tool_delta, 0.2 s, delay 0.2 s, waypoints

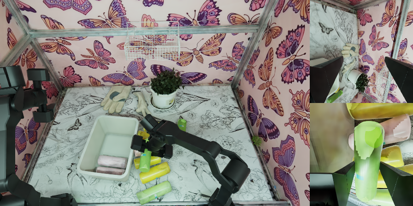R -48 795 352, -40 92 3, 91 40 -10, 43. L -400 508 472, 0 62 78, 2 -78 62, 86. Camera 883, -1 77 63, 100 1 0

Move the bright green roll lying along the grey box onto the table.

R500503485500499495491 L500500500500500500500
